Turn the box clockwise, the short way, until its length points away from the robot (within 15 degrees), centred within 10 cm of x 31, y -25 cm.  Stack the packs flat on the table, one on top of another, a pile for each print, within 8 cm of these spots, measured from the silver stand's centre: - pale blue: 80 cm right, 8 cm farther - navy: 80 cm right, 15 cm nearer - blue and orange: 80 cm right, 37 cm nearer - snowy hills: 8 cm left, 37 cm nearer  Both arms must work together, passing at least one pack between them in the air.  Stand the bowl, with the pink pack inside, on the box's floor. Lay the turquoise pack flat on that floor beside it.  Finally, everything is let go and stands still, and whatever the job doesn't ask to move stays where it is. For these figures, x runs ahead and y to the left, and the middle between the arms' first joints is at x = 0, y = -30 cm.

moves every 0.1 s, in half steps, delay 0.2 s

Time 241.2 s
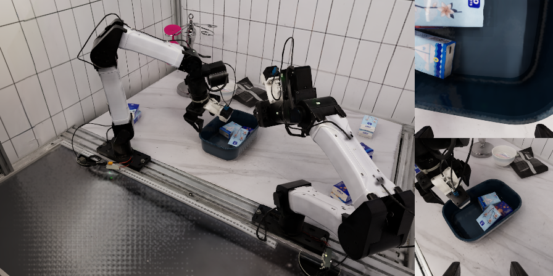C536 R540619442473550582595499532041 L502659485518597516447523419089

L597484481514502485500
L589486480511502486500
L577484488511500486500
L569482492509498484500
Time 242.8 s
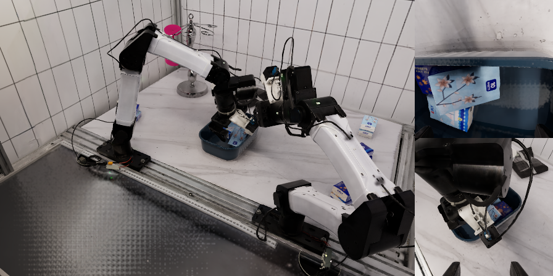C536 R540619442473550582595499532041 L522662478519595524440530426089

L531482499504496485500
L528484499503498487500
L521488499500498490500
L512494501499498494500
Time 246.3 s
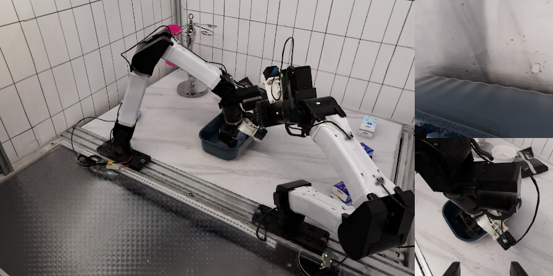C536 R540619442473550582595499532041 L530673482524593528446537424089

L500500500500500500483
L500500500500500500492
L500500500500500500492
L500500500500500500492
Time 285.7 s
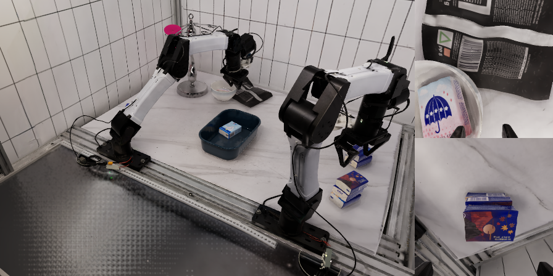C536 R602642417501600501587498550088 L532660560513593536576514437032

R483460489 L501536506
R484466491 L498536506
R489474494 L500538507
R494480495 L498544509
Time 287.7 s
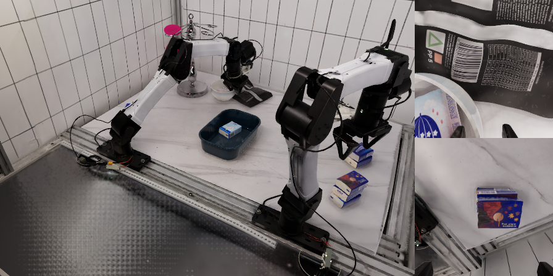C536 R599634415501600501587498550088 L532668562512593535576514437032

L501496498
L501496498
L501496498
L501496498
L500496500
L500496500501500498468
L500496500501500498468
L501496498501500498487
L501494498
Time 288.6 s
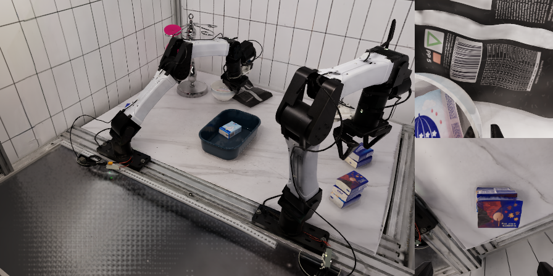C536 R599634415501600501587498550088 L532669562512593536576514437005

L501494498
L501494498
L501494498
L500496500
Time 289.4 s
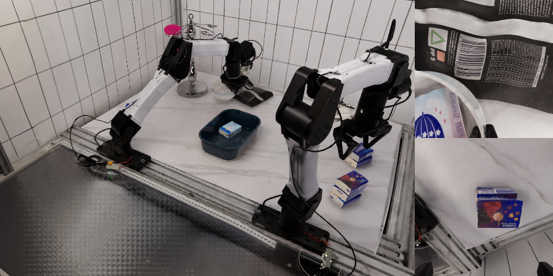C536 R599634415501600501587498550088 L532668562512593536576514437005

L501438486
L502412481
L504394465506498499496
L505388448506498499496
L499400436
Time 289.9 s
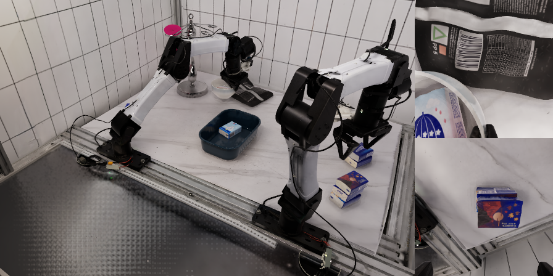C536 R599634415501600501587498550088 L532662560513594533576512436005

L493396437506496502496
L490406464510494497496
L486420492514492495496
L484438508514492495496
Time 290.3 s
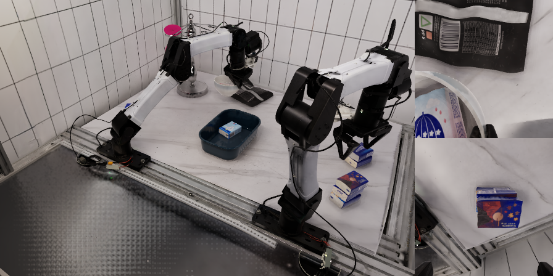C536 R599634415502600501587498550088 L535654548512595529574512434005

L483454515513492500496
L485464516513492500496
L487466517513494500496
L492470517511494499496
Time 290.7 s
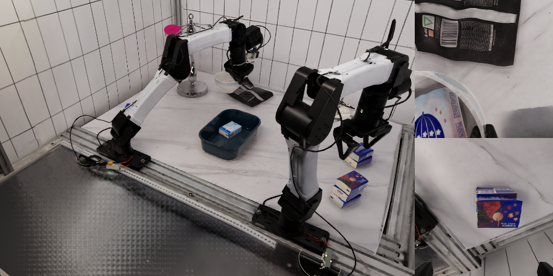C536 R599634415502600501587498550088 L535649546513594530574511434005

L495472514510496497496
L497476510507498498496
L500484507
L502488504
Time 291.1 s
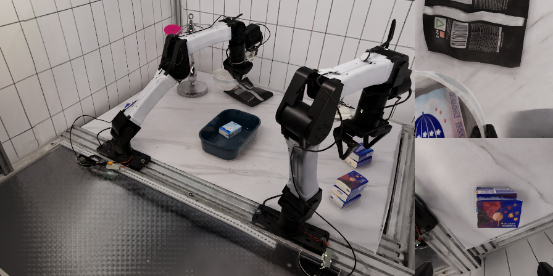C536 R599634415502600501587498550088 L533647548511593534576514436005

hold
L501506498
L500512497
L502512497
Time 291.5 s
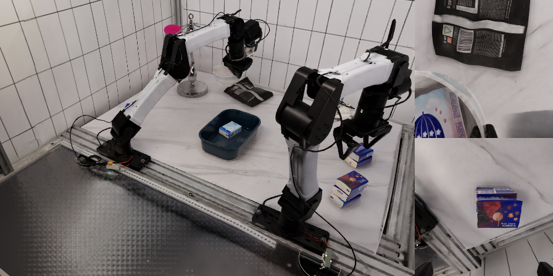C536 R599634415502600501587498550088 L533643549513592536576514437005

L503512500
L503512500
L501510498
L501510498
L501510498
L498510486497510500496
L493512472497520500496
L490502454498536499496
L499470446503546490496
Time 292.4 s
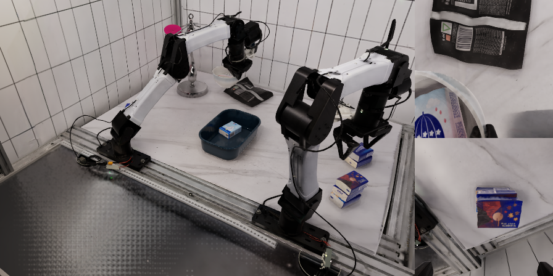C536 R599634415502600501587498550088 L532647548510593534575516436005

L507450445507554480496
L512450441507558480496
L513466437505560484496
L513478434503562487496
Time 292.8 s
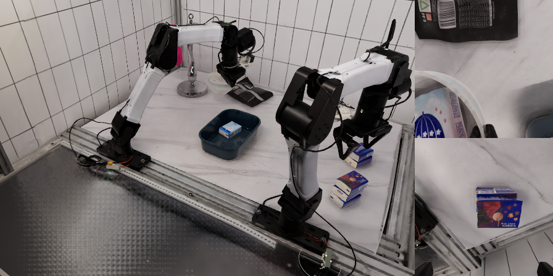C536 R599634415502600501587498550088 L526649540513595530561516423005

L509486432501562488496
L505484431501562488496
L506478429501562488496
L506476429501562486496
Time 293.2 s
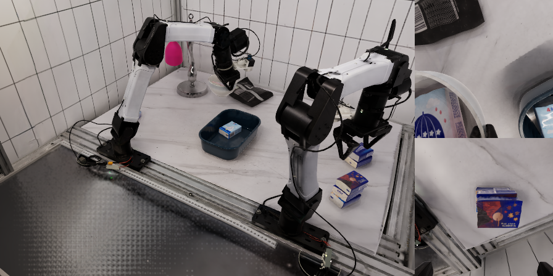C536 R599634415502600501587498550088 L523648530522595524538514409004

L508476428500562487496
L503480427500564487496
L503482424499564489496
L501486423499564489496
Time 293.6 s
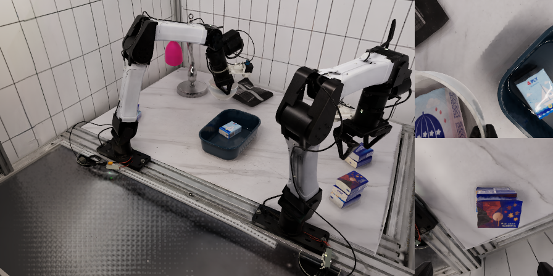C536 R599634415501600501587498550088 L521648521528594517513514402004

L500484422497564488496
L499486419497564488496
L499484419496564489496
L498486418496564489496
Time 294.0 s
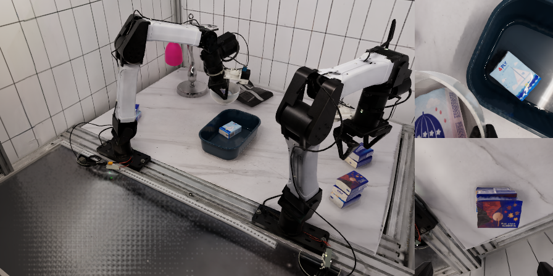C536 R599634415502600501587498550088 L517648511531595508485513402004

L496486416493564490496
L488490413492562491496
L487490412492562491496
L487490409492564491496
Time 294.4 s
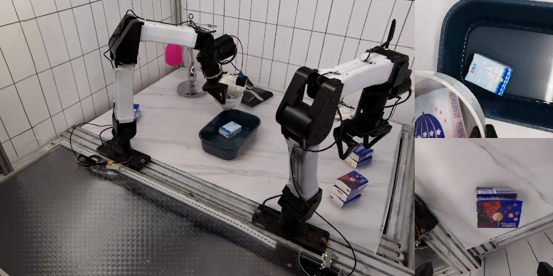C536 R599634415502600501587498550088 L515648502533594499458513410004

L487490409490564493496
L485490411490564493496
L484490409488562493496
L479492409488562493496
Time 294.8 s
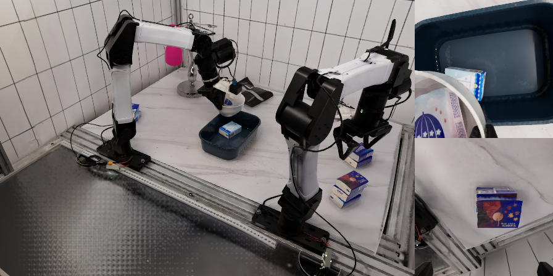C536 R599634415502600501587498550088 L513648492531595490435513425004

L478494407486562495496
L478496407486562495496
L481524420485552496496
L484548432485540496496
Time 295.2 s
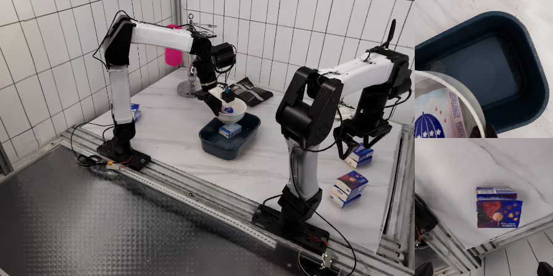C536 R599634415502600501587498550088 L510648482526595482417513446004

L491546450485528496496
L502542464486518492496
L515534471487512487496
L515538474486508489496
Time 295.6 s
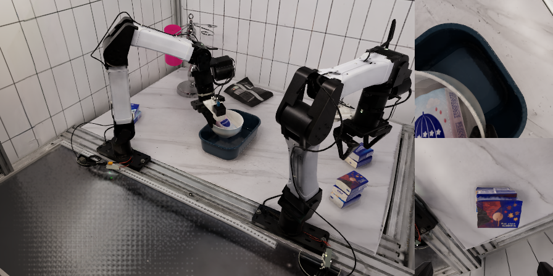C536 R599634415502600501587498550088 L505656476519595477408509461004

L513532473486506492496
L513526473485506493496
L513526473485506493496
L509526472484506495496
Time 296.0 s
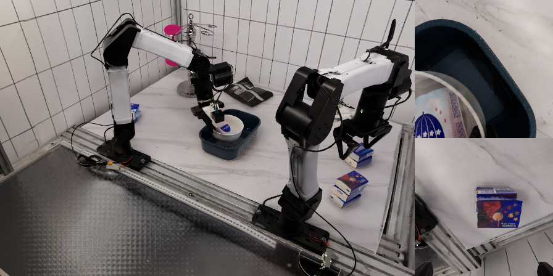C536 R599634415502600501587498550088 L506661476521595477408512463004

L506526472484506498496
L506524472484506498496
L506524472484506498496
L505522471484506498496
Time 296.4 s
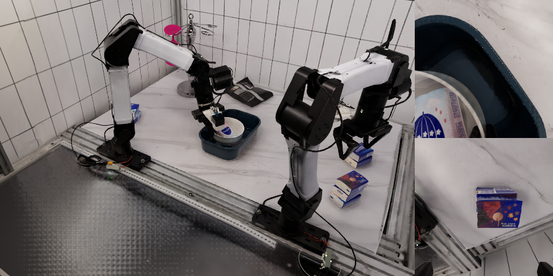C536 R599634415502600501587498550088 L506665476523595478408513463004

L503516470483506499496
L502512471483506499496
L502508471483506499496
L502508471483506499496
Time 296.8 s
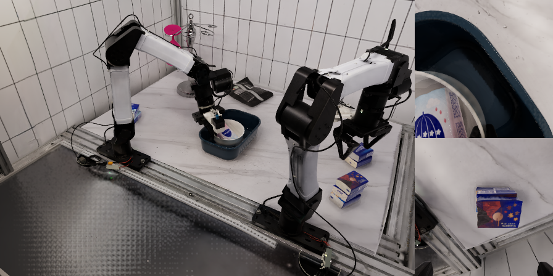C536 R599634415502600501587498550088 L507667476523595478408514464004

L500508470483506499496
L500506470483506499496
L501506473484504501496
L501502478488504499496
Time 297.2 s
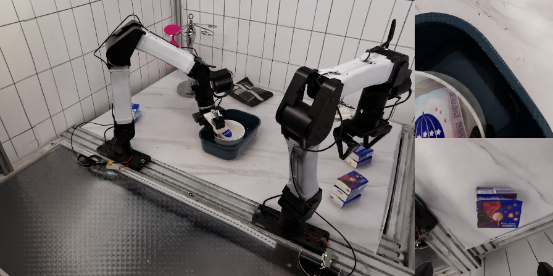C536 R599634415502600501587498550088 L507667475523594476408513464005

L501500483490502500496
L499500489494502501496
L498500493
hold
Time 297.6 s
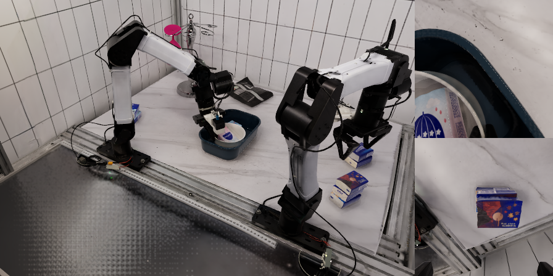C536 R599634415502600501587498550088 L508668473523593471407512465004

hold
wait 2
L499500502500500500518
L499500502500500500518
L499500502502500501514
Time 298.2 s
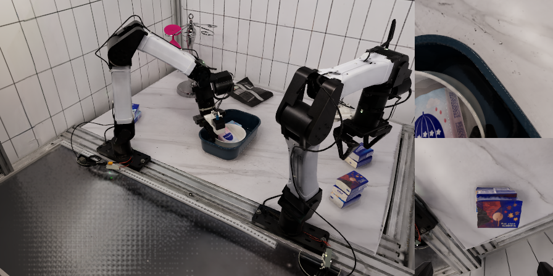C536 R599634415502600501587498550088 L508668472524592470407512465006

L496502505
L495502504
L495502504
L495502504
L496502505
L490480510
L485460516
L480426530498494499500
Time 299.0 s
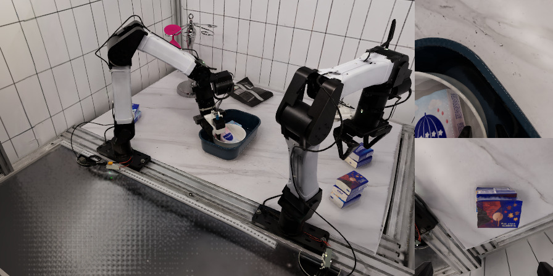C536 R599634415502600501587498550088 L508667472524592469407512465021

L476398542496488492500
L471396548489476489500
L466408537480470487500
L465424529474466488500
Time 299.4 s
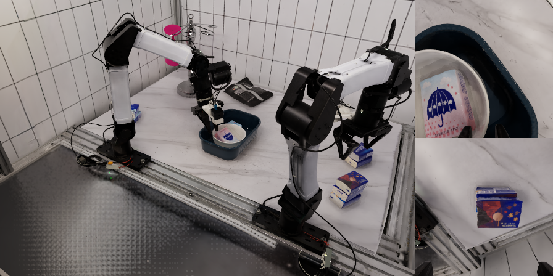C536 R599634415502600501587498550088 L506658477526592471409513461021

L471428525470464487500
L475426526469460484500
L479420527471460483500
L481418528469458481500
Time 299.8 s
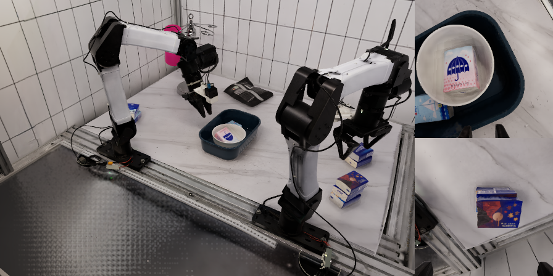C536 R599634415502600501587498550088 L500648485536588468418514444021

L484416528470458480500
L482418527470458480500
L482418527470460480500
L481416528469460478500
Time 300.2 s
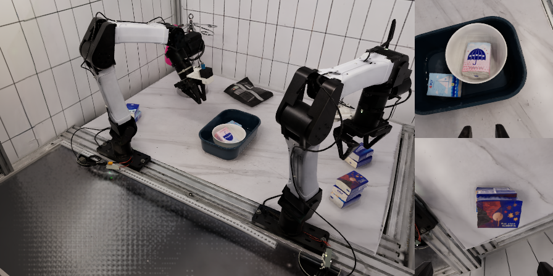C536 R599634415502600501587498550088 L496638492550581468434512426021

L483416529469460478500
L483422525470462480500
L487426520473466482500
L494444508481478485500
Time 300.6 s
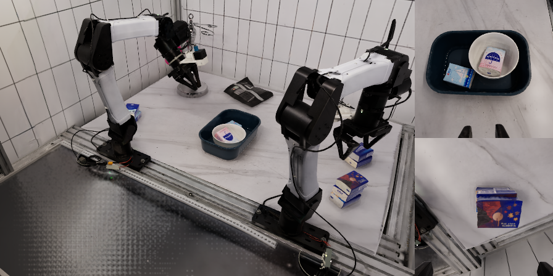C536 R599634415502600501587498550088 L492629499562573471452506412021

L498460499487488487500
L502474491492494491500
L502478494494496491500
L501478496496496492500
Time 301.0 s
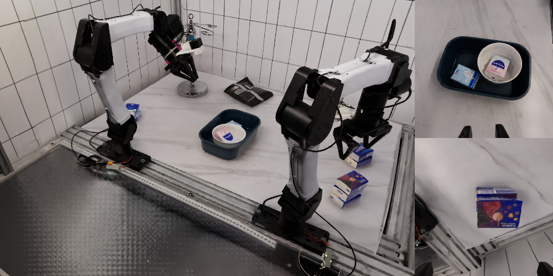C536 R599634415502600501587498550088 L491623501568568473462501407021

L502480497498498493500
L502484497499498494500
L503488500
L502492501
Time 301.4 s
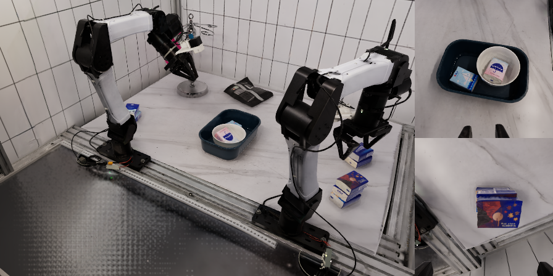C536 R599634415502600501587498550088 L491622500570566472463499407021

L500494503
L500498503
hold
hold
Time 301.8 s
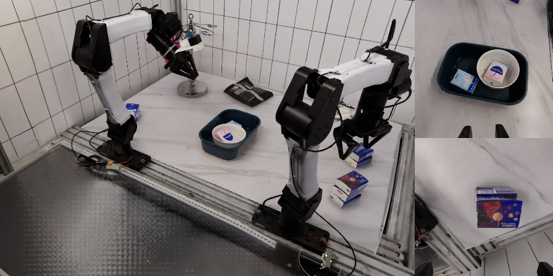C536 R599634415502600501587498550088 L491621500571565472464500407021

hold
hold
hold
hold
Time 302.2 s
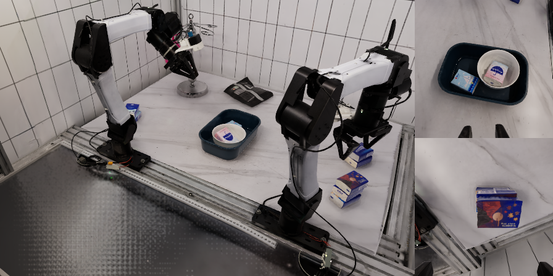C536 R599634415502600501587498550088 L491620500571565473464500407021

hold
hold
hold
hold
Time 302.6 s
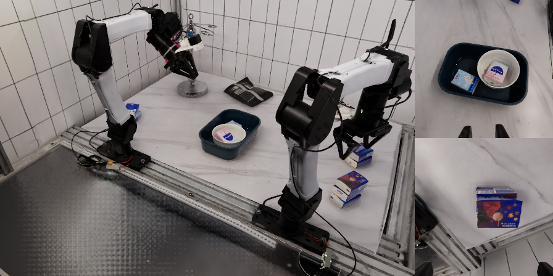C536 R599634415502600501587498550088 L491620500571565473464500407021

hold
hold
hold
hold
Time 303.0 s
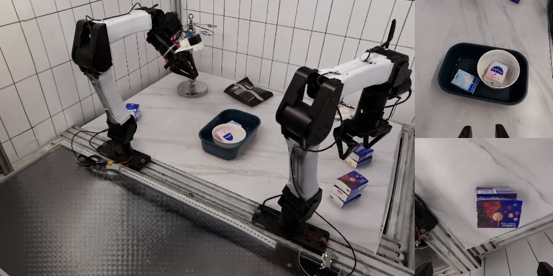C536 R599634415502600501587498550088 L491620500571565473464500407021

done
